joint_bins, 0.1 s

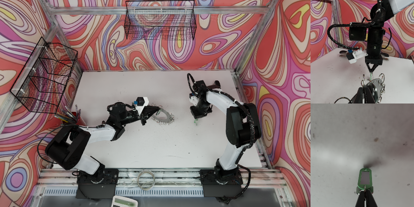R joints 14 101 70 -56 -1 -4, 309 -220 73, 3 4 -100, 32 -95 -3, 2. L joints -32 84 28 56 39 0, 271 12 220, 34 -94 -1, -94 -34 1, 2. Camera -184 -1 937, 56 2 -83, 1 -100 -2

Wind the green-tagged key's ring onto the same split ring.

128 128 128 128 128 128 0 128 128 128 128 128 128 0
